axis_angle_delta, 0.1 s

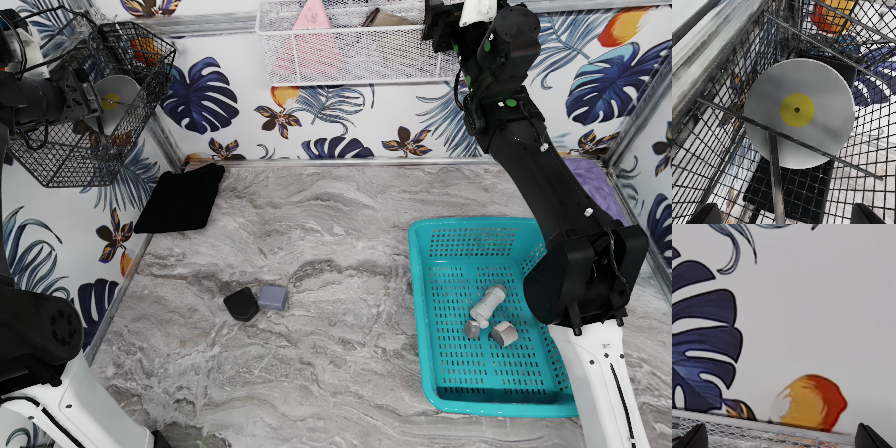R 677 -118 448, 88 25 40, 27 -96 1, 78. L 485 493 390, 78 32 -54, 38 -93 0, 68. Camera 0 -4 692, 61 12 -78, 8 -99 -9

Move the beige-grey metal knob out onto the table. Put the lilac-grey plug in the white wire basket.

right position: -0.3 0.0 0.6; rotation: 0.63 -0.78 0.00 0.5; gripper: 7.8
left position: 0.0 0.0 -0.6; rotation: -0.30 0.95 0.00 1.2; gripper: 6.8
